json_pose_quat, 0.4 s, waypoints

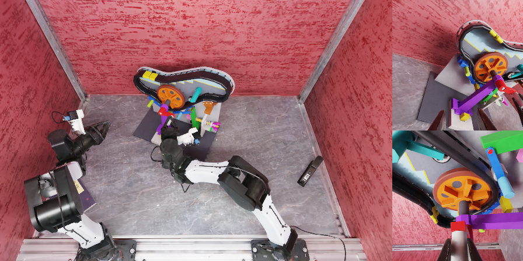R 435 97 207, 100 5 3, 3 6 -100, 16. L 419 346 202, 84 -54 -9, -36 -67 65, 35. Camera -132 21 962, 57 -3 -82, -1 -100 3
{"right": {"position": [0.435, 0.097, 0.207], "rotation": [0.535, -0.491, 0.493, -0.479], "gripper": 0.016}, "left": {"position": [0.419, 0.346, 0.202], "rotation": [0.401, 0.737, 0.052, 0.542], "gripper": 0.035}}

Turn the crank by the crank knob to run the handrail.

{"right": {"position": [0.434, 0.097, 0.173], "rotation": [0.502, -0.531, 0.484, -0.482], "gripper": 0.012}, "left": {"position": [0.420, 0.346, 0.202], "rotation": [0.400, 0.738, 0.049, 0.541], "gripper": 0.034}}
